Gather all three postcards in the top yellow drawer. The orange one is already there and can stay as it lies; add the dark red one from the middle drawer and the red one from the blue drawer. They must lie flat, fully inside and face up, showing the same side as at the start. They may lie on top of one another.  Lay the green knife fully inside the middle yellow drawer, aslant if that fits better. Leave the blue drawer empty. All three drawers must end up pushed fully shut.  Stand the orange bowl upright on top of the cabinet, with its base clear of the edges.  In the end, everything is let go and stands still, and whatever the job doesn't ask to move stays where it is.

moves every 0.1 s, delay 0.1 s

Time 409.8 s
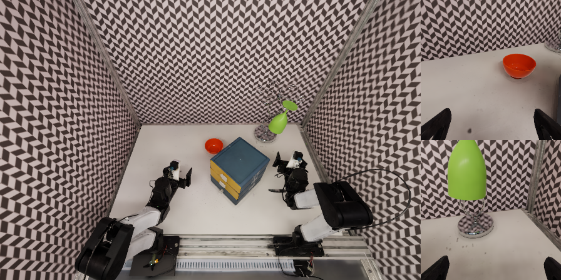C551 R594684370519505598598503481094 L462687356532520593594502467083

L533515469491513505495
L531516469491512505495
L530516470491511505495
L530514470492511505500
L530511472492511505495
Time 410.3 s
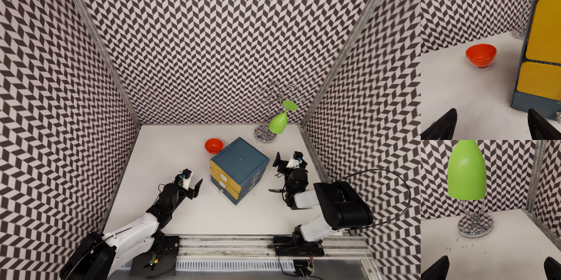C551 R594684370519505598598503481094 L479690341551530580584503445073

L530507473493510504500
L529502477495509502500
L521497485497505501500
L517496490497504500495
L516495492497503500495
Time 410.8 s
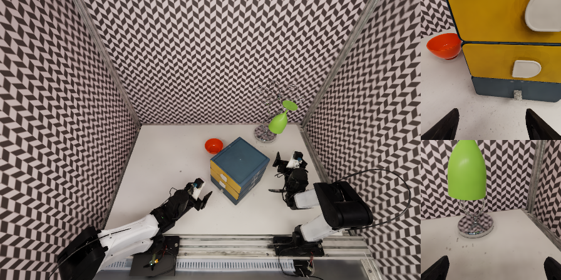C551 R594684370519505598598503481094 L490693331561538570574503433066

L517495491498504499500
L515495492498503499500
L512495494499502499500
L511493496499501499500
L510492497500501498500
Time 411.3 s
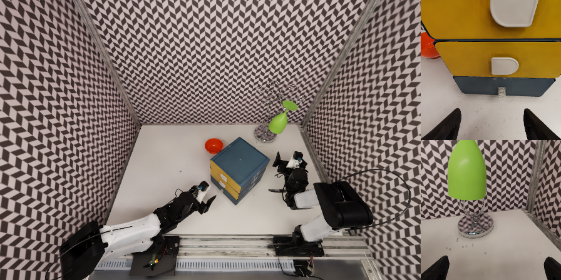C551 R594684370519505598598503481094 L495694327565541565570502429064

L509492497500501498500
L509493497499501498500
L510493497499501498500
L508492499
L505493501
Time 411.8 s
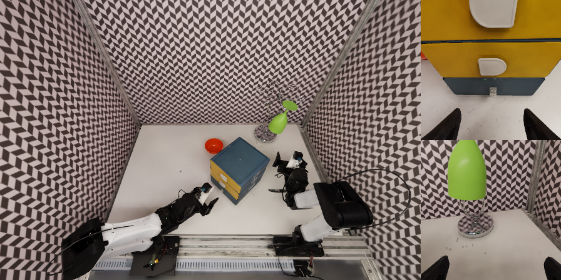C551 R594684370519505598598503481094 L498694325567542562568502426064

L503492503
L503492503
L503492503
L503492503
L503494502
L501497501
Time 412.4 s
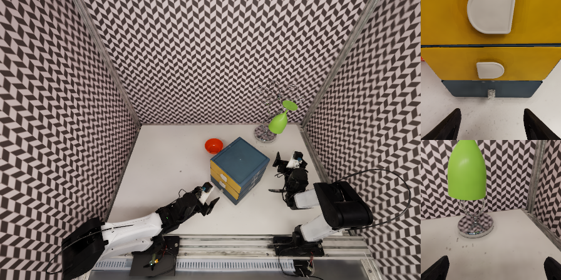C551 R594684370519505598598503481094 L499692325567541562568501427064

hold
hold
hold
L506500505503501498500
L512501511505501496500
L516501516507501494500
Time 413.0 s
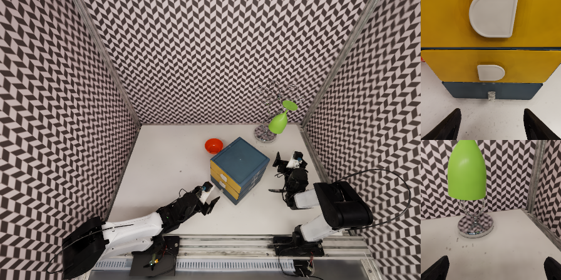C551 R594684370519505598598503481094 L500693326567540563568500427064

L517498517508502492500
L512490514508502491500
L511484513509502489500
L511486511509503491500
L510492510508502493500
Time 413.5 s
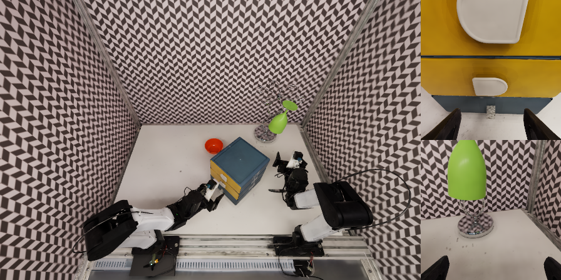C551 R594684370519505598598503481094 L505695331569534564568500427064

L507492508507502494500
L507489508507502494493
L506488508507502494493
L507491508506502495500
L507492508506502495500
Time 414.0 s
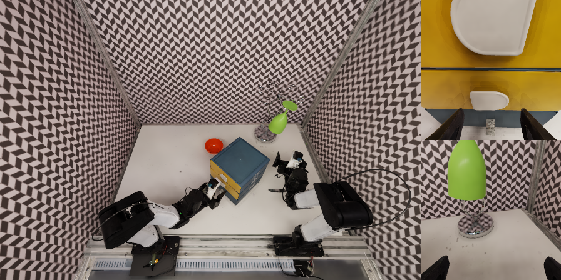C551 R594684370519505598598503481094 L508696334571529565568500426058

L506492507506501496500
L503492505505501497500
L501492503504501497500
L500493502504501498500
L499496502503501499500
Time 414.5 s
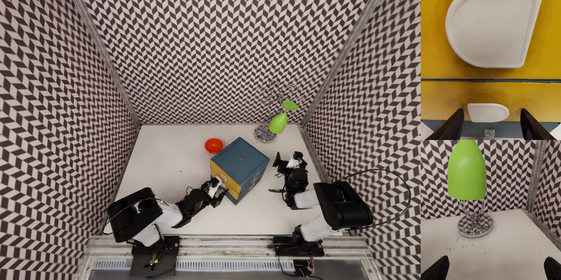C551 R594684370519505598598503481094 L510695335572525565567499426058

L499498501
hold
hold
hold
hold
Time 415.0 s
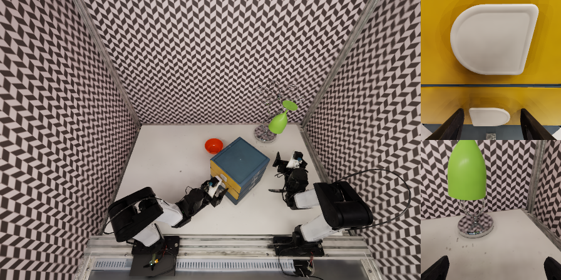C551 R594684370519505598598503481094 L510694336572523565567500426058

hold
hold
hold
L499502500
L498502500
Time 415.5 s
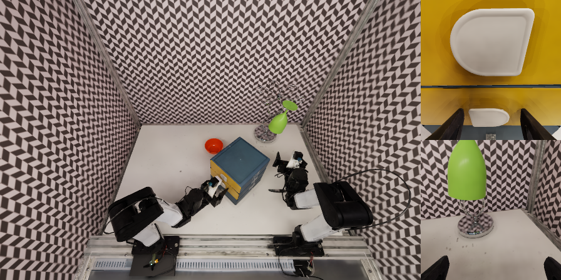C551 R594684370519505598598503481094 L510693336573522565567501425058

L498502500
L499502500
L499502500
hold
hold
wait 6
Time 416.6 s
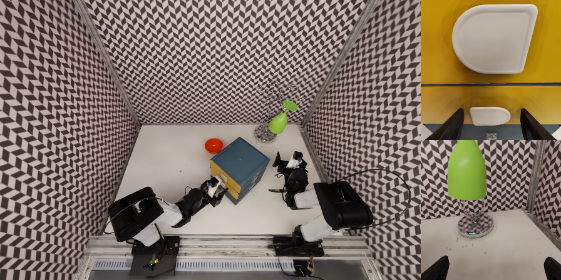C551 R594684370519505598598503481094 L510694336573522565567501425058

hold
hold
hold
L500499500500500500495
L500499500500500500495
L500499500500500500492
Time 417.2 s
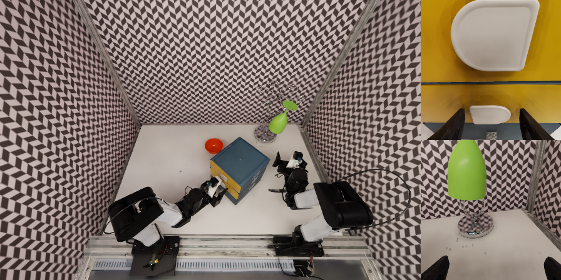C551 R594684370519505598598503481094 L509694336572523565567501425055

L500498500500500499492
L501498500501500499492
L501498500501500499492
L501498500500500499492
L501498500500500499492
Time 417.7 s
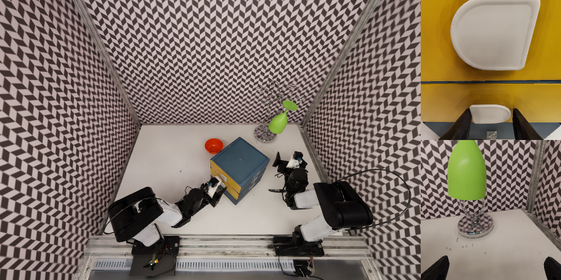C551 R594684370519505598598503481094 L509694336572523565567501425039

L500498500501500499492
L501498500501500499492
L501498500501500499495
L501498500500500499506
L493498494
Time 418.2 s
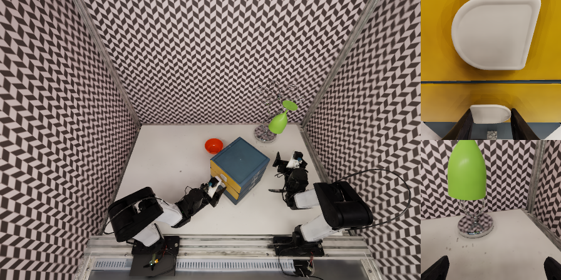C551 R594684370519505598598503481094 L509694336572523565567501426038

L486499488
L484499486499500501500
L486499487497500504500
L490499491495499505500
L490500492494499507500
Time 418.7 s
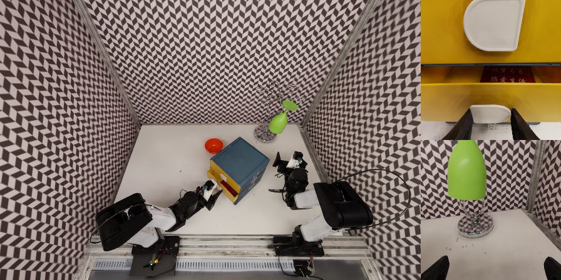C551 R594684370519505598598503481094 L504693331572526564566501425038

L490502491493499507500
L490504491493499508500
L490505491492499509500
L490506491491499510500
L491503491491499510500
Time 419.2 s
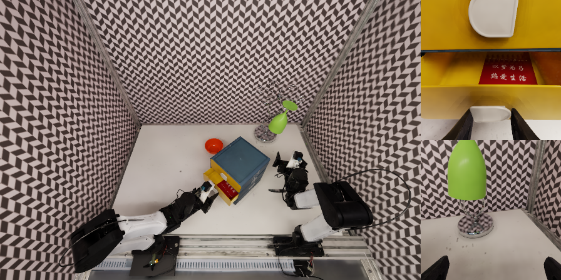C551 R594684370519505598598503481094 L499694327570536562566501425038

L491500491492499509500
L490500489491499510500
L488501488491499510500
L487500487490499511500
L486501486490500511500
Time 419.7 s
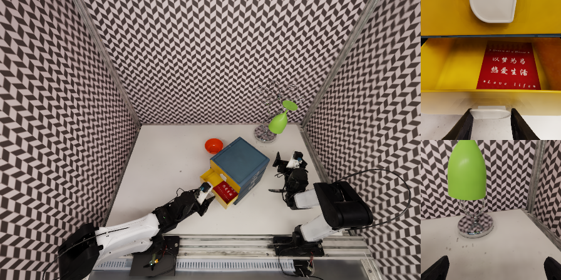C551 R594684370519505598598503481094 L495694324566546559567501425038

L485501485489500512500
L483501483488500513500
L481501481487500514500
L479502479487500514500
L477502477486500515500
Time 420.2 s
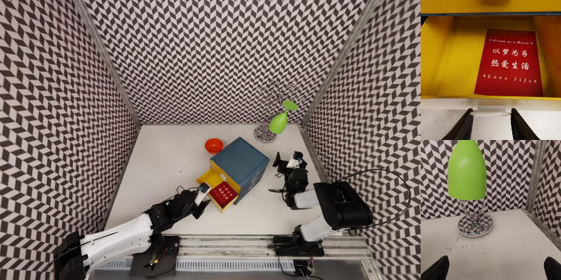C551 R594684370519505598598503481094 L489694319558562552567500426038

L476502476486500515500
L480503481489500513500
L481503482490500512500
L482503483490500511500
L481502482490500511500
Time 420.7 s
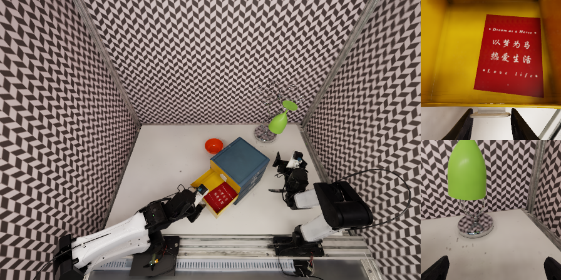C551 R594684370519505598598503481094 L484694313550574545567500426038

L483501484491500510500
L485501486493500508500
L486501487494500506500
L486501487496500505500
L486501486496500504500
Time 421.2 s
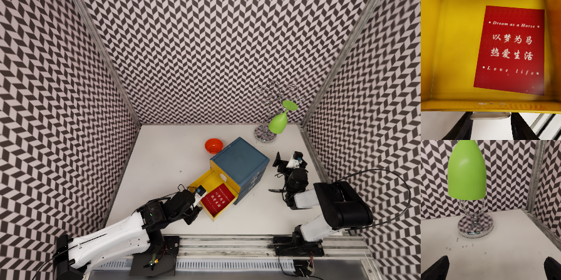C551 R594684370519505598598503481094 L481694311546579542567500426038

L486501487496500504500
L489501490497500503500
L492501492497500503500
L494501494497500503515
L495501495498500503515
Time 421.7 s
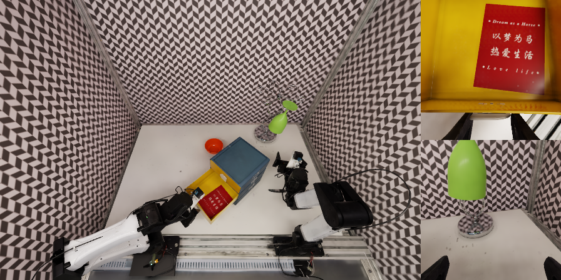C551 R594684370519505598598503481094 L478694309545579541567500426040

L495501495498500503510
L495501495498500503500
L495500496
L497498498
L499497500
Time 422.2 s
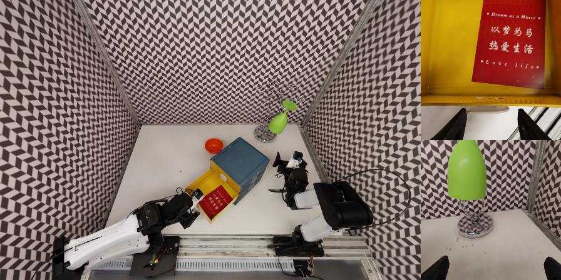C551 R594684370519505598598503481094 L477694307543581539566500425052

L499498501
hold
hold
hold
hold
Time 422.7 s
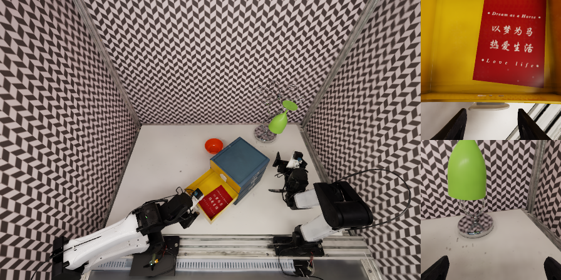C551 R594684370519505598598503481094 L477694307543582539567500426052

L495482497500501499500
L489465493
L494451498501501498500
L500451503
L512473512497502502500
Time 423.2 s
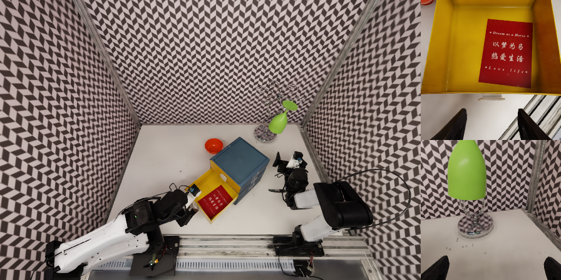C551 R594684370519505598598503481094 L476680307547578542567499426052

L522491519495502502500
L524502519495503501500
L532502521497504498508
L538498524500504494508
L538497526501504493500
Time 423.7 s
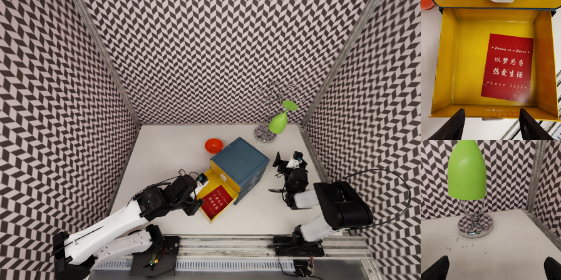C551 R594684370519505598598503481094 L483677314542583537568498427057

L534505524501503493500
L528511521502503494500
L524513517502503494500
L519515513502502495500
L512519509501502497500
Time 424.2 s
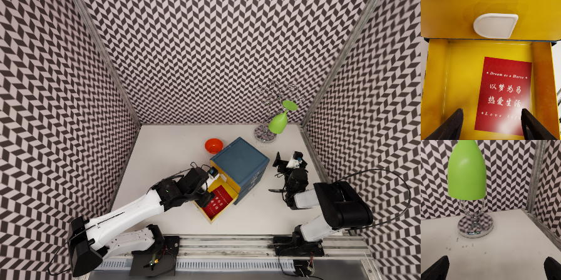C551 R594684370519505598598503481094 L494681322546581537567495426059

L508518506501502498500
L505517504
L504516503
L503515502
L503515502
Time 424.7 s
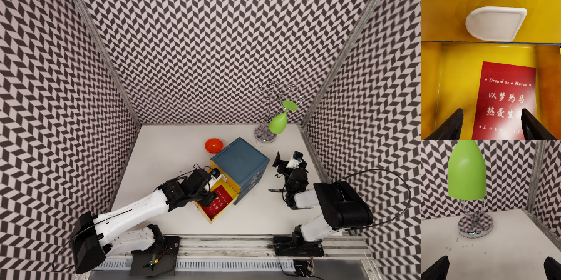C551 R594684370519505598598503481094 L496685324547580538567495426059

L502516502
L502516502
L501513501
L501509501
L500507500
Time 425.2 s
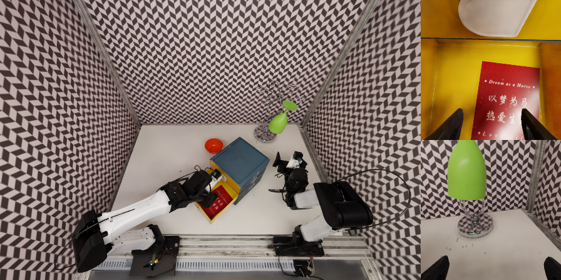C551 R594684370519505598598503481094 L497688324547580538567495426059

L500508500
L499508500
L499508499
L499507499
L500504499
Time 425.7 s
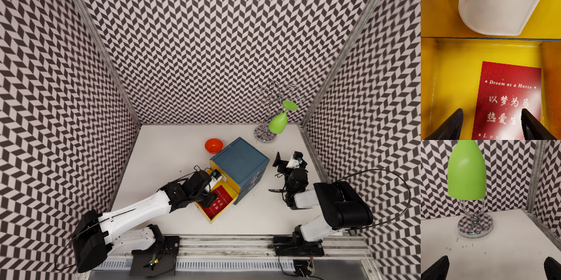C551 R594684370519505598598503481094 L497690324548580537567495426059

hold
hold
hold
hold
hold
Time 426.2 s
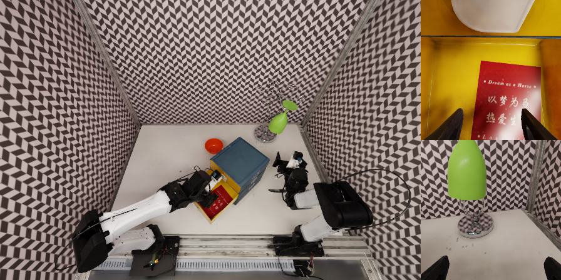C551 R594684370519505598598503481094 L497690324548580537566495425059

L500504500
L500507500
L500507500
L500507501
L501506502
L502505502
L502506501
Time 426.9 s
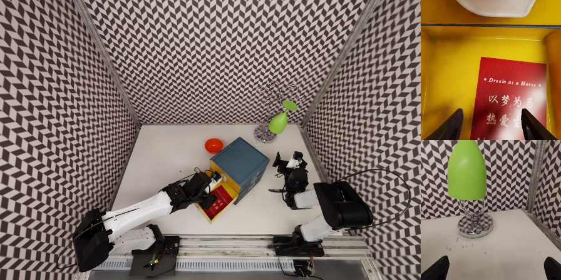C551 R594684370519505598598503481094 L497694324548580536566495425059

L502505501
L502505501
L502505501
L502506501
L502505501
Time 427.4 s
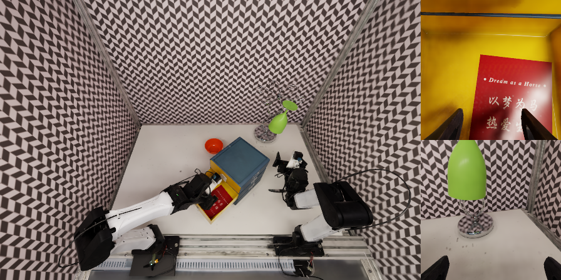C551 R594684370519505598598503481094 L497696324548580536566495425059

L501505501
L502505501
L501505501
L501504500
L501503500
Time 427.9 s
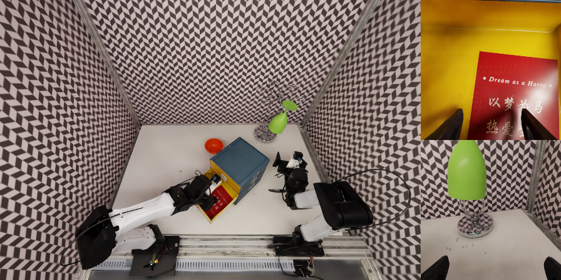C551 R594684370519505598598503481094 L497699324548580536566495425059

L501502500
L501502500
L501503500
L500503500
L500505500
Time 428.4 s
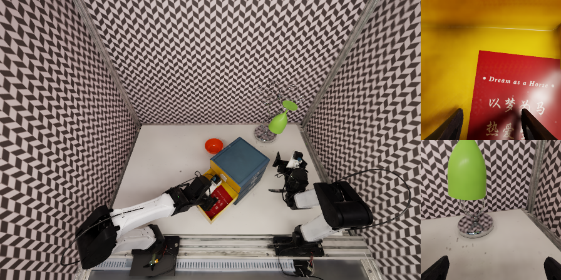C551 R594684370519505598598503481094 L497700324548579537566495425059

L500500500
L500500500500500500500
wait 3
L499502499
L501502497
L504502495
L505502493
L506502492
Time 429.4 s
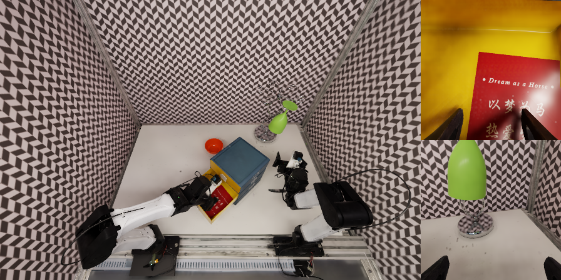C551 R594684370519505598598503481094 L498700324549579537565495424059

L505502492
L505501493
L505502492
L505502493
L503502495
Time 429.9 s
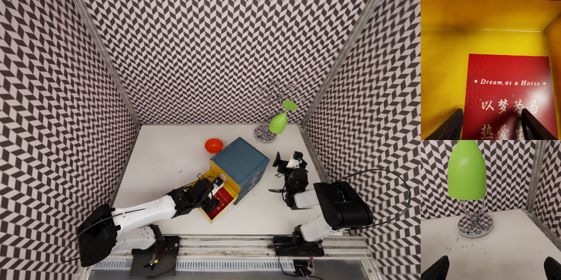C551 R594684370519505598598503481094 L500700322550578537565495424059

L501501497
L501501497
L501502497
L501502497
L500501497
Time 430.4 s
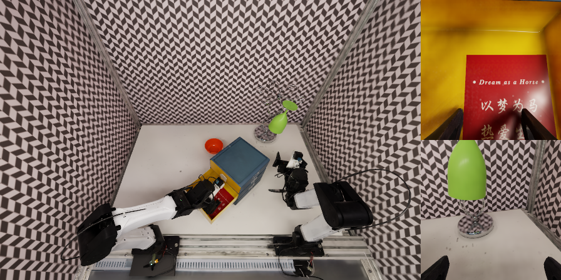C551 R594684370519505598598503481094 L500700322549578538566495425059

L500501498
L500501498
L500501498
L500501498
L500501497
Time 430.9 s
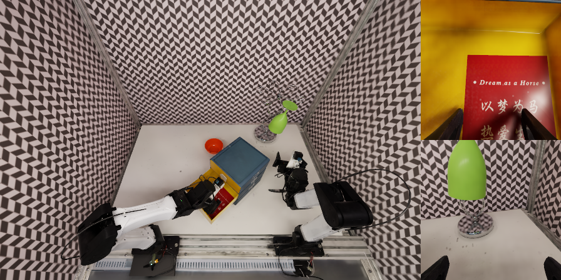C551 R594684370519505598598503481094 L501700322549578539567495426059

L500501497
L500501498
L500501498
L500501498
L500501498
L500501498
L500501498
L500501498
L500501498
L500501498
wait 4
L500497499498501499500
L501494499496501497500
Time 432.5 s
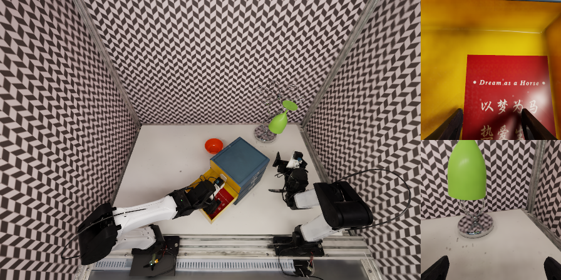C551 R594684370519505598598503481094 L500700322548579539567495426060

L501490499495501496500
L502487501495500495500
L503482503493499491500
L505477505491498487500
L507473507489498483500
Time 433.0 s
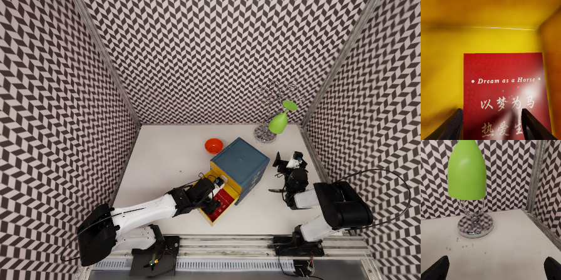C551 R594684370519505598598503481094 L500700319551581529565487425060

L510469508488498481500
L511465509488498479496
L512464508487499477500
L511465508487499476494
L510466508487499476494
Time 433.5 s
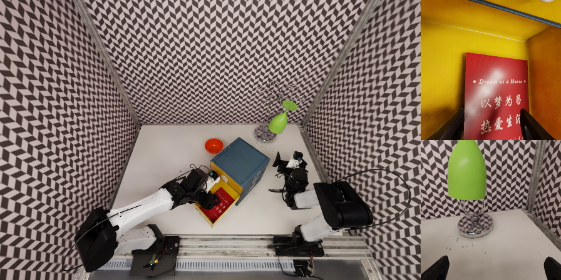C551 R594684370519505598598503481094 L500695319565576511562456435055

L509469508487499476494
L507472511488498477494
L506479511489498478494
L505486509489498478494
L502494509495498484494
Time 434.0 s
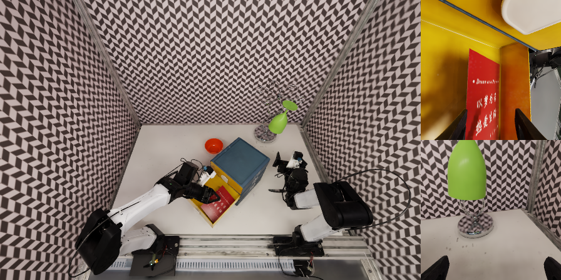C551 R594684370519505598598503481094 L502689317581559495549427452044

L500496510500498489494
L501493514505498492494
L501493516507497494494
L500495516508497496494
L500496516508496497494
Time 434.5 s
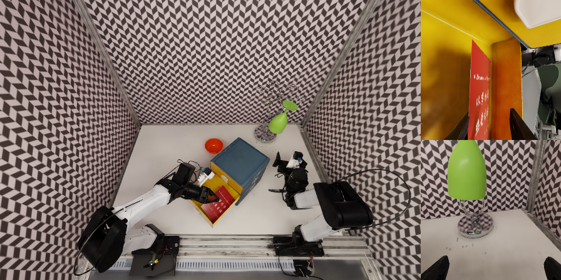C551 R594684370519505598598503481094 L502690316585551489543420457034

L499496517508496498494
L499496517508496498494
L499496517508496498494
L499497515508497499494
L500498511506498499494
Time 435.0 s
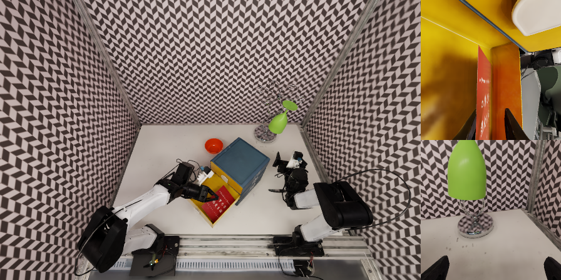C551 R594684370519505598598503481094 L502689318586550492542421456023

L500500507505498500494
L500500504503499501494
L499501502502499501494
L500500501501500501494
L500499500501500500494
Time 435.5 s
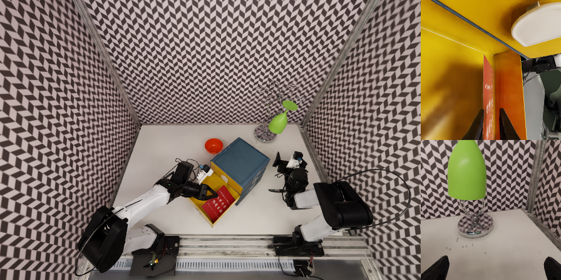C551 R594684370519505598598503481094 L502689320586550496543423453013

L500499499500500500495
L500499499500500500495
L500498499500500500495
L500498499500500500495
hold
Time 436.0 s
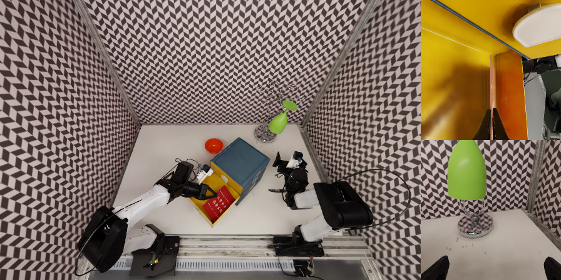C551 R594684370519505598598503481094 L501689320586550496543423453001

hold
hold
L500500499499500500507
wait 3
L497496500
L493492500
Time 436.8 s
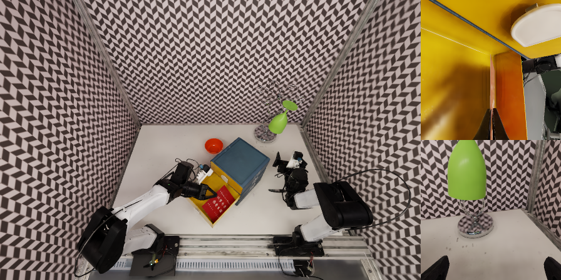C551 R594684370519505598598503481094 L501689320586551496543423453001

L491486500499500500500
L491480500
L494472500
L497467499
L498456498
